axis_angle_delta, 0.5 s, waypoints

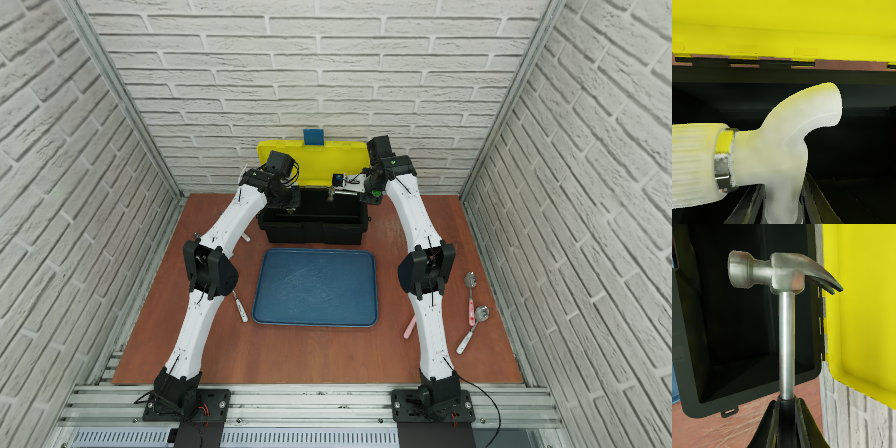R 544 -141 216, 47 28 -84, 88 -11 46, 14. L 558 86 159, 51 -14 -85, -5 -99 14, 23. Camera -121 -58 895, 62 -1 -78, 0 -100 1

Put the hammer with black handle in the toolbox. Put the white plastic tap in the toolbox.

right position: 0.0 0.0 -0.1; rotation: -0.26 0.91 0.31 0.2; gripper: 0.0
left position: 0.6 -0.1 -5.1; rotation: 0.36 0.92 0.16 3.2; gripper: 0.0
